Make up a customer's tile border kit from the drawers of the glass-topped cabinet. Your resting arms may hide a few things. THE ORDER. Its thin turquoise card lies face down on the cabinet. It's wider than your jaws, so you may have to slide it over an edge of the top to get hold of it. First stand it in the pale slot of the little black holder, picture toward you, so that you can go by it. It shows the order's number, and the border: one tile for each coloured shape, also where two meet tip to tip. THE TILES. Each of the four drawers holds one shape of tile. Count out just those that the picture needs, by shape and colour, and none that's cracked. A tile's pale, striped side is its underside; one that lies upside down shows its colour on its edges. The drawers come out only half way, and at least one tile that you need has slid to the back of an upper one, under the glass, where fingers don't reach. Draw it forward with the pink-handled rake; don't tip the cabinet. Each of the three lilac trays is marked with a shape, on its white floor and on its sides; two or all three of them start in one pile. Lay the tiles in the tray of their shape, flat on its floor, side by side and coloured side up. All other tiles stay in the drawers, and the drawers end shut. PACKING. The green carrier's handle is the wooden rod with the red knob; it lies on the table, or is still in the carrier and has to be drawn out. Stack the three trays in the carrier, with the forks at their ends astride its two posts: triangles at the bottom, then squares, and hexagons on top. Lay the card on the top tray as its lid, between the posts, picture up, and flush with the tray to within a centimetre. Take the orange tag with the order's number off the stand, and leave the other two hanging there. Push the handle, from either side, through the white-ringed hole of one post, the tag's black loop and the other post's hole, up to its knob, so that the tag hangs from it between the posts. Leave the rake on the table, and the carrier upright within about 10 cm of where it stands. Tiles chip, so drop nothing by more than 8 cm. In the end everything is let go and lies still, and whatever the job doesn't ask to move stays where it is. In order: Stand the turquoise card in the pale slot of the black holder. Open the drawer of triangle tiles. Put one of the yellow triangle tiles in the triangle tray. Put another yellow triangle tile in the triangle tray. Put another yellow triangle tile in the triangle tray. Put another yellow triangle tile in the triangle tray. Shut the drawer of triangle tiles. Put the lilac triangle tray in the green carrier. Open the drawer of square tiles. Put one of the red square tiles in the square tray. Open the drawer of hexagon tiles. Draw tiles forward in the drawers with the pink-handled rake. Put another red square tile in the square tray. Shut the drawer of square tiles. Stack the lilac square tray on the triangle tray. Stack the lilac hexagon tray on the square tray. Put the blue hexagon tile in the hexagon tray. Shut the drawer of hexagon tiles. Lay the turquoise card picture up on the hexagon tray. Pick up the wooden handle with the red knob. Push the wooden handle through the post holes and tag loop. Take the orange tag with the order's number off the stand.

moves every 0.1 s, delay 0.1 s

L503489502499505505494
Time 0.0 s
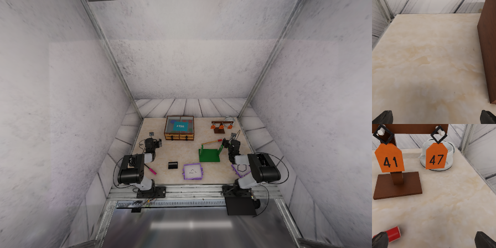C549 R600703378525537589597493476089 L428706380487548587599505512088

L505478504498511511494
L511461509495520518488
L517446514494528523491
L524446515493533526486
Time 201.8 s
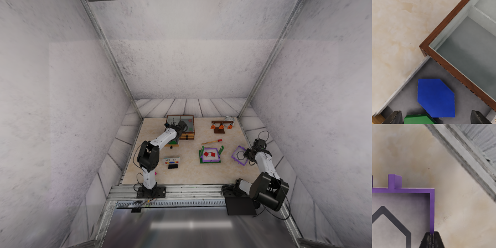C549 R626698343525592531581498441004 L466693380462581544575499566069

R474453554502458501497
R467454544502457501498
R461455538501455502497
R454457528501455502497
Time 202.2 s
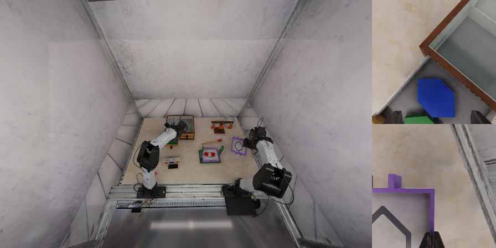C549 R620686358514591539596497473004 L466693380462581544575499566069

R450458522500454503497
R445462514500454503497
R443465508499454503497
R440471501499455503497
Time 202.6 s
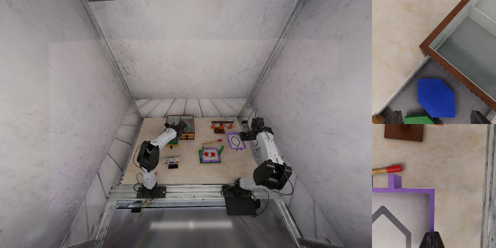C549 R607674366497591542599496516004 L466693380462581544575499566069

R438475496499455503497
R436481491499455503497
R435484489500455503497
R434488487500455503497
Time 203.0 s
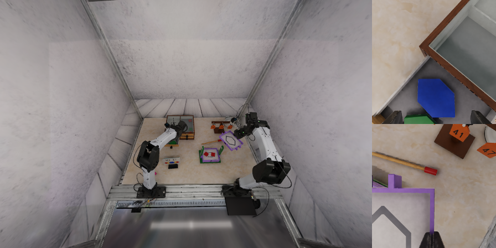C549 R590668366481592536582495557004 L466693380462581544575499566069

R434490486500455503497
R434491485500456503497
R434493485500456504497
R435494484500457504497
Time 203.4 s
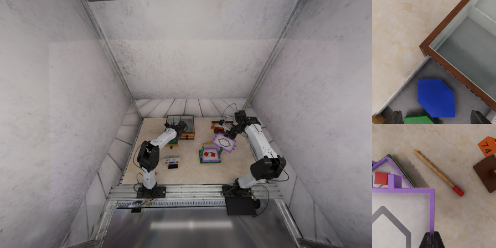C549 R570668364469592524550494587004 L466693380462581544575499566069

R436495484500457504497
R441497484499460504497
R446498485499463504497
R465502487498475504497
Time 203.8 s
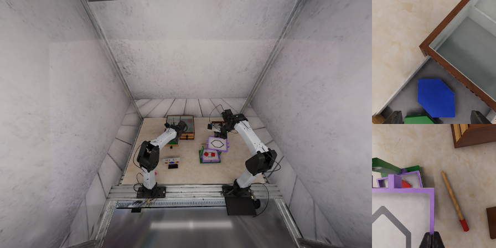C549 R552669363463592511510493599004 L466693380462581544575499566069

R480505488498485504497
R491503489498493505497
R494503490497496505497
R494498492498497505497
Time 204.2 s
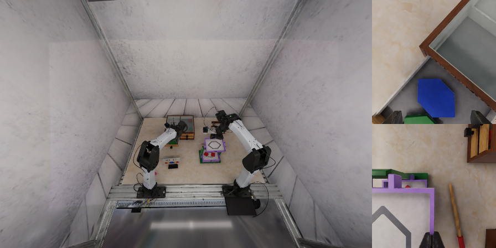C549 R548673361464593505499495600004 L466693380462581544575499566069

R494493493499498506497
R494492492499498506497
R494492492498498505497
R494492491498498505497
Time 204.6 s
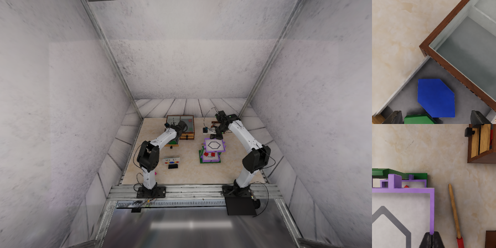C549 R548673362463593506498493600004 L466693380462581544575499566069

R495492491498498505497
R496492492498499505497
R497493493499499504497
R498494494
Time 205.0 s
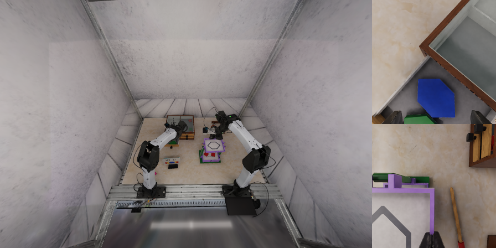C549 R547673361460591503497495600004 L466693380462581544575499566069

R500496496
R501499498
hold
R501503501
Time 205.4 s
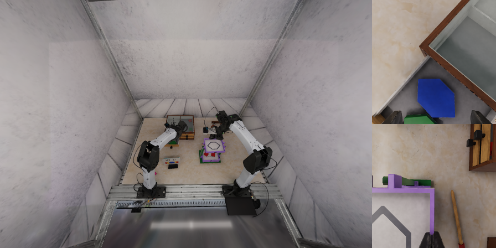C549 R546671360458591504497494600004 L466693380462581544575499566069

R501502501
R501502501
R501502501
R501502501
R501501502
R501501502
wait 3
R499502501499500499497
R499503502
R499506502498500499497
R499508502497500498497
R499510502497500498497
R499511502496500498497
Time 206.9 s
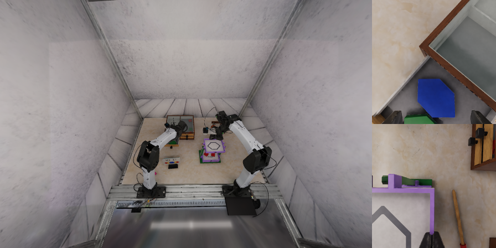C549 R546672360459591502497496600004 L466693380462581544575499566069

R499510501496500498497
R499511501496500498497
R499511500496500498497
R499511500496500498497
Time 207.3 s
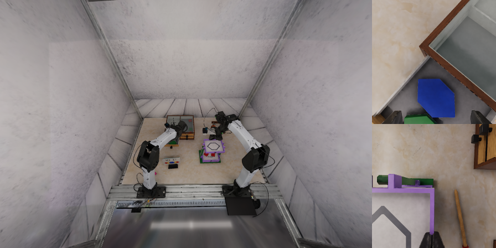C549 R546675360459591500497499600004 L466693380462581544575499566069

R499512500496500498497
R500514500496500498497
R500515499497500499497
R500515499499500500497
